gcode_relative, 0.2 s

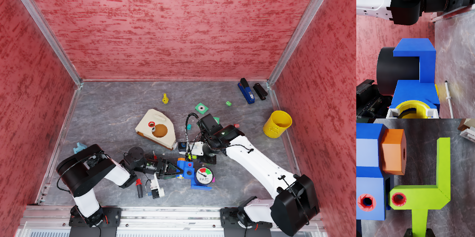R 214 -117 137, 6 32 -95, 100 -6 5, 9. L 151 -38 128, -18 -98 -6, 5 5 -100, 36. Camera -83 -38 924, 52 1 -85, 1 -100 -1

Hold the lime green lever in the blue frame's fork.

T1 G91 G1 X-0.8 Y-0.1 Z-0.1 A0.0 B0.0 C0.0 S0.0
T2 G91 G1 X0.0 Y0.0 Z0.0 A0.0 B0.0 C0.0 S0.0
